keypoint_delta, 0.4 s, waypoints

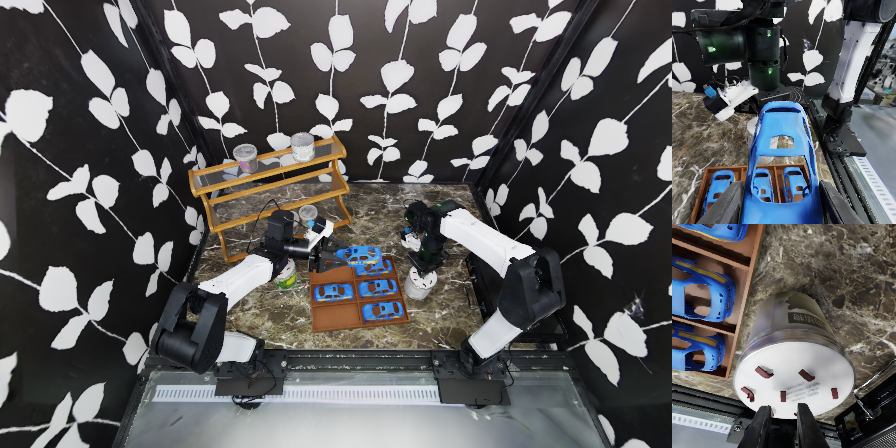R 273 746 391, 7 99 -12, 90 0 44, 19. L 26 637 386, 99 10 -9, -8 -15 -98, 50. Camera 873, 1 79 61, 100 -1 0

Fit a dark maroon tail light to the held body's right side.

R496519507504497484512497488 L500500500503507542497493458
